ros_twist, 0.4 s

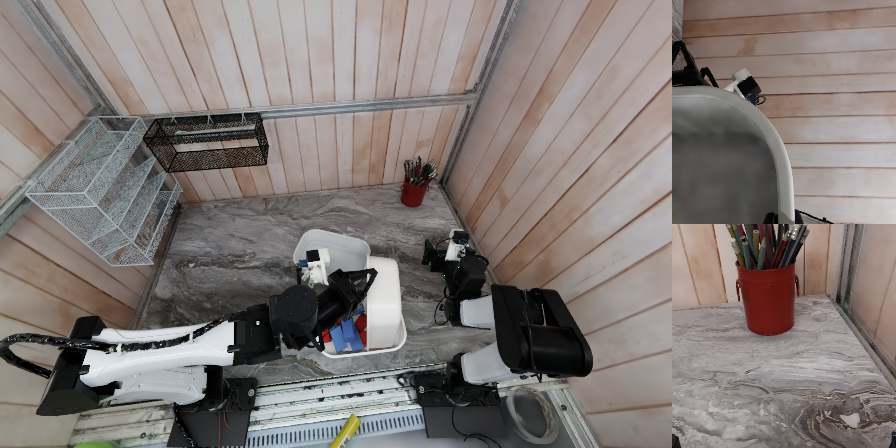R 371 -338 127, 98 -5 -18, -6 -100 -5, 95. L 164 -82 327, 61 -78 -9, 0 -12 99, 6. Camera -88 -21 805, 63 1 -78, -1 -100 -3

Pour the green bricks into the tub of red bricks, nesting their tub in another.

right_twist: {linear: {x: 0.000, y: 0.000, z: 0.000}, angular: {x: 0.00, y: 0.00, z: 0.00}}
right_gripper: {position: 0.095}
left_twist: {linear: {x: 0.005, y: 0.064, z: -0.005}, angular: {x: -0.32, y: 0.02, z: -0.01}}
left_gripper: {position: 0.000}
